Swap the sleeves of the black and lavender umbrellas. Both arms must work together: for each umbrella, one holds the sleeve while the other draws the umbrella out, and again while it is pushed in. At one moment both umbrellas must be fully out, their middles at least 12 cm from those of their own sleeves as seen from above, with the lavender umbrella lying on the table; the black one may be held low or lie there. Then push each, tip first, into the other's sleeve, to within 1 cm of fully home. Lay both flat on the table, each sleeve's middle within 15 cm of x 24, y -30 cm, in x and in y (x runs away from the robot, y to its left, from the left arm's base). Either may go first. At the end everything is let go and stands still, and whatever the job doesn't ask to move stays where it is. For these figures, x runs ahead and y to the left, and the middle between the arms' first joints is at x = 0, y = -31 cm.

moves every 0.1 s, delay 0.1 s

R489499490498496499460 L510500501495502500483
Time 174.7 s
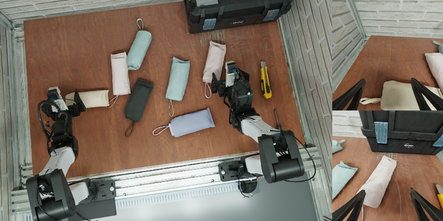C580 R564778342487549586598495518094 L407773319479542588597500523094

R477499480496492497460 L520500501491504501483
R468498471495488496469 L527498502488506501491
R467498467494487496490 L527493505488506502500
R470501466492488494495 L525495504486505502500
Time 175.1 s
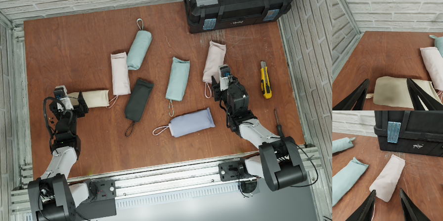C580 R554776336477551583595495530046 L414774319485551585599501516078

R472505465491489493500 L525499501484505503500
R472506464491489493500 L526500499484505503500
R473505466491489493500 L526499498484505503500
R473503467492489493500 L525498498484504503500
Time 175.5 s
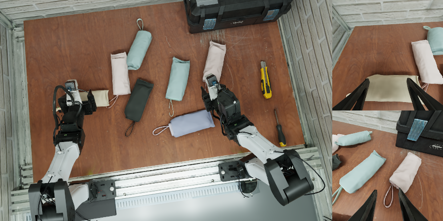C580 R543777324468558575589493545046 L424774320491563577600505508078

R473500469493490493500 L525498499484504503500
R471495471494490494500 L525501498483504502500
R471492473494491495500 L525505497482504502500
R471492473494491496500 L525505495482504502500
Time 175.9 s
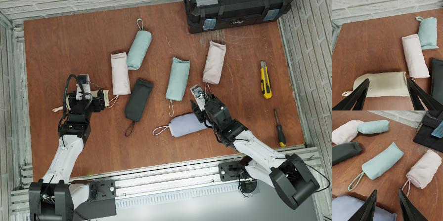C580 R532778313461566564580491559046 L433772322495573568600508499078

R472493472494491496500 L526503496483504503500
R472493471494491495500 L526502496483504503500
R471494471494491495500 L526502496483504503500
R471494472493491495500 L525502495482504503500
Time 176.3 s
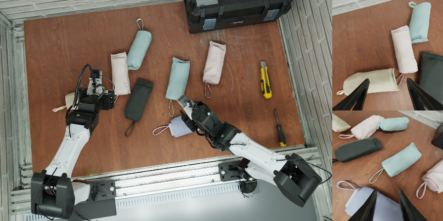C580 R521776303455571554571491570046 L443773322498582557599509491078

R472498472493491494500 L525502495482504503500
R472498472493491494500 L525502494482504503500
R471498471493491494500 L525503493482504503500
R471497471493491495500 L525503492482505502500
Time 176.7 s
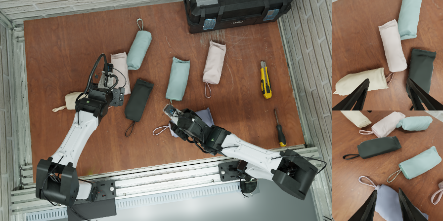C580 R509776292452577542559493581046 L454773323500591542598509482078

R470496471493490495500 L526502492482505502500
R470496470493490495500 L527502492482505502500
R469496468493489495500 L528502491481506502500
R469497467492488495500 L528502490481506502500
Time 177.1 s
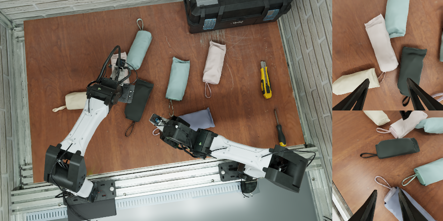C580 R500775285451581533550494587046 L462773325500595531597508476078

R472498469492489495500 L525502488481505502500
R476498473493491495500 L521502487483504502500
R480498476493492496500 L517502486484504502500
R488498483495495496500 L510502487487502502500
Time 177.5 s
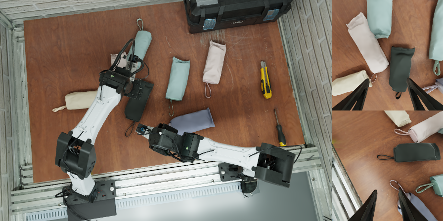C580 R490775276451584522539498592046 L470773325500598518595506469078

R495498490496497497500 L510501488488502501500
R499499494497499498500 L511501489488503501500
R500499496 L513501491489503501500
R499498496 L513501491490503501500
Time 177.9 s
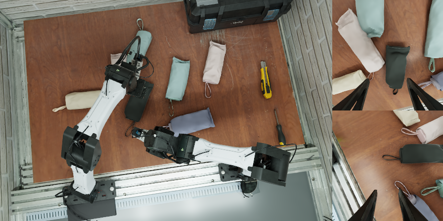C580 R490775275452585520537499593046 L474773325500599511594504466078

R499498497 L510502489490503502500
R499498497 L509501489490502502500
R499498498 L509501490490502502500
L508501490490502502500
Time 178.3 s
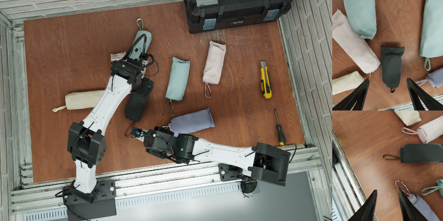C580 R490775274452586519537500593046 L477773325500600506593503464078

L505501490492502501500
L502501489493501501500
L500501489494501501500
L500501491495501501500
